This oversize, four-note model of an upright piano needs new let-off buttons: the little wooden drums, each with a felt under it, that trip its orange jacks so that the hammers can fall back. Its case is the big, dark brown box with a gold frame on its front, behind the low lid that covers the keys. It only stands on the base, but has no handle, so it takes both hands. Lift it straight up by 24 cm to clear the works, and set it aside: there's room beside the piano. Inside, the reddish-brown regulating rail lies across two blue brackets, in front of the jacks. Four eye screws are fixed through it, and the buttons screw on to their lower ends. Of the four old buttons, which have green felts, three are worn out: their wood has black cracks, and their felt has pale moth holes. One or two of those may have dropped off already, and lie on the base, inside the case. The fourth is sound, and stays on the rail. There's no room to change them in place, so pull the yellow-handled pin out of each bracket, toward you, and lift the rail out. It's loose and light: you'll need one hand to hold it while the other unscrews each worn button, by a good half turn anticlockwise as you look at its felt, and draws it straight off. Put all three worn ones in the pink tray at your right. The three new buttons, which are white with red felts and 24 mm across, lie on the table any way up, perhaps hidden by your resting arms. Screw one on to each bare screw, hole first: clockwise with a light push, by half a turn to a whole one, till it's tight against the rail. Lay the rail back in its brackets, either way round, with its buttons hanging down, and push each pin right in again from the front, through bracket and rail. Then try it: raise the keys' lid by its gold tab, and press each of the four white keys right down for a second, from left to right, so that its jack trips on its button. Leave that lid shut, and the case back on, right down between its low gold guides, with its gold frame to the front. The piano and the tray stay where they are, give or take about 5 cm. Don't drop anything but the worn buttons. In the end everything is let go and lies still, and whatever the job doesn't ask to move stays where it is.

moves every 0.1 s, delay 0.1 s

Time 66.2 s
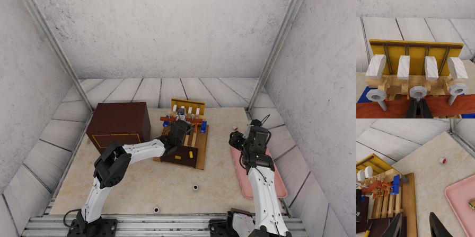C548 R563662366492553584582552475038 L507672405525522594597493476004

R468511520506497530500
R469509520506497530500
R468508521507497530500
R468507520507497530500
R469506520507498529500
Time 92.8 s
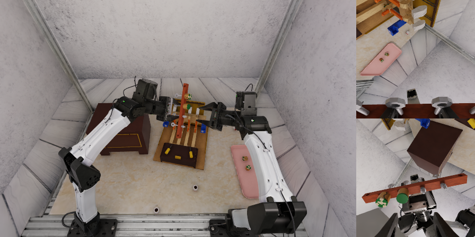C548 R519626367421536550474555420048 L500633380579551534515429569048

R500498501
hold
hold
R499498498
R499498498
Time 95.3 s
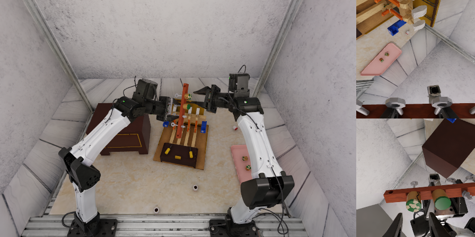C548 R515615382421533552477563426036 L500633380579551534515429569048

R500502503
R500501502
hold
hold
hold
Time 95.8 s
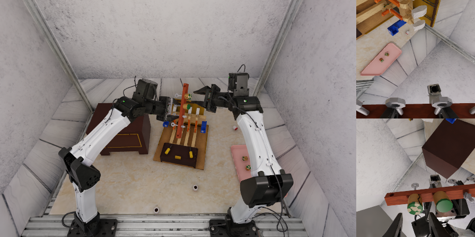C548 R515615383421533552477562425036 L500633380579551534515429569048

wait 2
R497501502
R495502503501499500500
R491504506502499500500
R488504509503499499500
R486505512504499499500
R485507513504499498500
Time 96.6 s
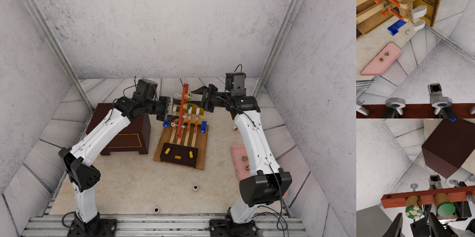C548 R511617384421534551479562425036 L500633380579551534515429569048

R490505511504500499500
R496501507503500499500
R500498505503501500500
R501499504
R501499503503500500495
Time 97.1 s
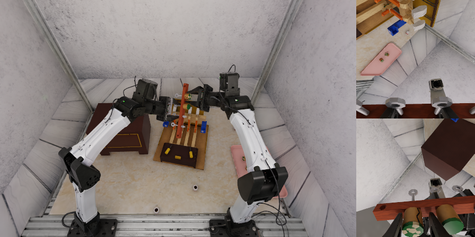C548 R508618386421534551480564426036 L500633380579551534515429569048

R501499503502500500495
R501500502502500500490
R501501502501500500490
R501502501500500500490
R501502501500500500490
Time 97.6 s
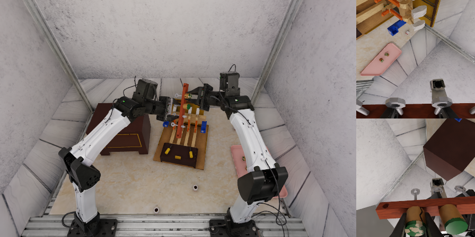C548 R508617387421533551480565427024 L500633380579550534515429569048

R501502501500500500495
R500502501500500500495
R500502500506498496495
R500501500512495492505
R501501499518493489500
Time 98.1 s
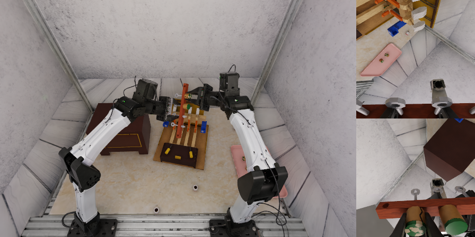C548 R508618387421533551482568429024 L500633381579551535515429569048

R501501499521492487500
R501501499522492486500
R500500499523491486500
R501500499523491486500
R501500499523491486500
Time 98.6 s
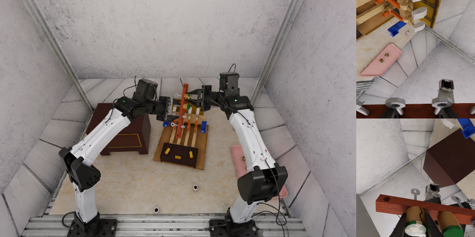C548 R508618387420533551501585447024 L500633381579551535515429569048

R501500499523491486500
R500499498523491486500
R500499498524491486500
R500499498524491486500
R501499498524491486500
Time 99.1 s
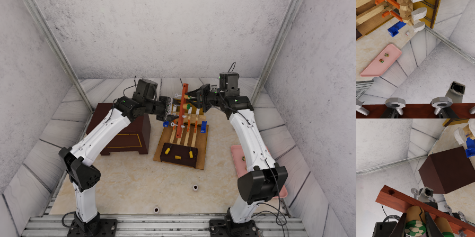C548 R508618387420532551520594472024 L500633381579551535515429569048

R501499498524491485500
R501498498524491485500
R501498498524491485500
R501498498524491486500
R501498498523491486500
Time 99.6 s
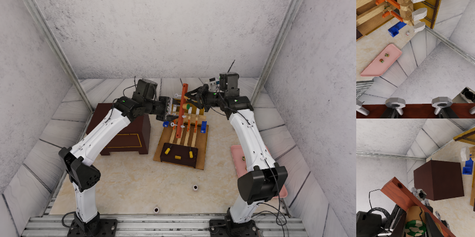C548 R508618387420532551538592502024 L500633381579551535515430569048

R501498498523491486500
R501498498524491486500
R501498498524491486500
R501498498524491486500
R501498498524491486500
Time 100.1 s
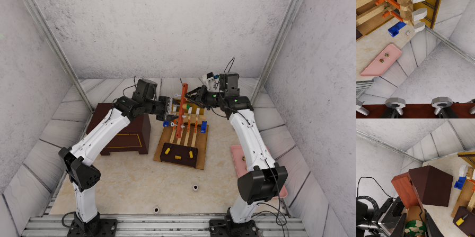C548 R508618387420532551552580530024 L500633381579551535515430569048

R501498497524491486500
R501498497524491486500
R501498497524491486500
R501498497523491486500
R501498497523491486500
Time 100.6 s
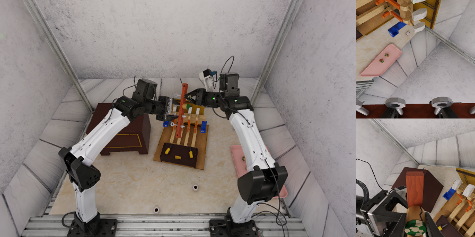C548 R508618387420532551559559555024 L500633381579551535515430569048

R501497497523491486500
R501497497523491486500
R501497497523491486500
R501497497523491486500
R501497496523491486500
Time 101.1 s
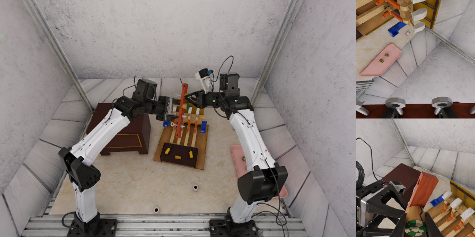C548 R509618387420532551560531574024 L500633381579551535515430569048

R501497496523491486500
R501497496523491486500
R501497496523491486500
R501497496523491486500
R501497496523491486500
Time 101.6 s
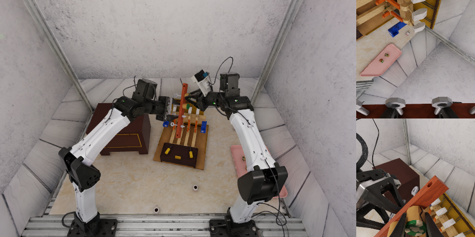C548 R509618387420532551554499584024 L500633381579551535515430569048

R501497496522491486500
R501497496522491486500
R500497495522491486500
R500497495522491487500
R501497495522491487500
